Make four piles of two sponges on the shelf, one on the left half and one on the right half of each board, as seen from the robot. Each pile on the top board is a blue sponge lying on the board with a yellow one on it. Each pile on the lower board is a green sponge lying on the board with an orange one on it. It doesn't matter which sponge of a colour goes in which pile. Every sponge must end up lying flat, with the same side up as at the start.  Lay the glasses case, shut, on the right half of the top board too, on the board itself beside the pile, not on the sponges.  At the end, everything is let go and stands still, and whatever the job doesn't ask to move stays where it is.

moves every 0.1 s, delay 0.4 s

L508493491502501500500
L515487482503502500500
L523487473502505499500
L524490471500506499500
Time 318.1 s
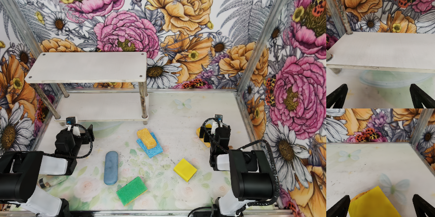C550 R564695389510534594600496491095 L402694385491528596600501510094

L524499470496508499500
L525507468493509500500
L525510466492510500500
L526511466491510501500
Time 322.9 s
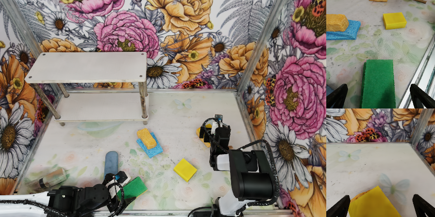C550 R564696389510534594600496491095 L469697313565559548560499420094

L512505504502502495500
L506512502501501498500
L504513502
L503511501
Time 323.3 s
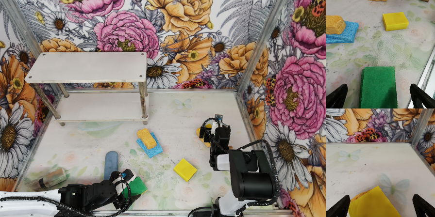C550 R564696389510534594600496491095 L474700316566558548559499419094

L503510501501501498500
L503508501
L503506501501500498500
L502503501
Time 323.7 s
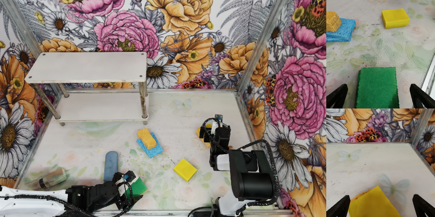C550 R564696389510534594600496491095 L474706316565559547559500419094

L502502501501500499500
L501502501
L499506501500500501500
L498508500
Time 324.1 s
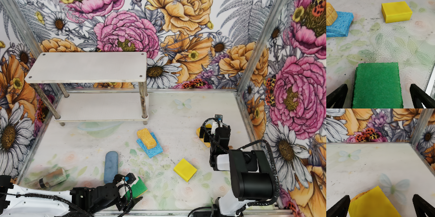C550 R564696389510534594600496491095 L474710316565560547558500419094

L498508500500500502500
L499505500
hold
hold
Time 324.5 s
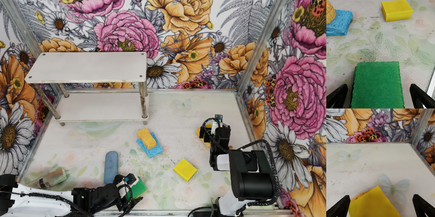C550 R564696389510534594600496491095 L474712316565560547558500419094

hold
hold
hold
L499498501
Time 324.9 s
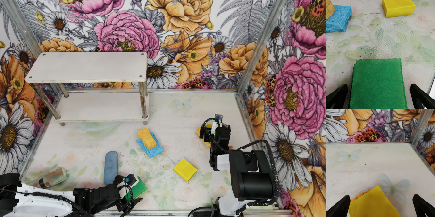C550 R564696389510534594600496491095 L474713316564561547558501419094

L500496501500500499500
L499496501
L498497501499499499500
L498498500
